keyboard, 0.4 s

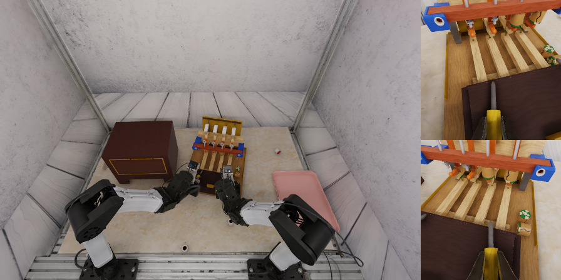R 64 792 462, -4 49 87, 100 1 5, 14. L -68 797 477, 39 54 75, 90 -2 -45, 14. Camera 881, -1 74 67, 100 1 0

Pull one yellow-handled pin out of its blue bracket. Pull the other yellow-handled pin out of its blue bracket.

R> f1 x14 L> d1 f2 x14
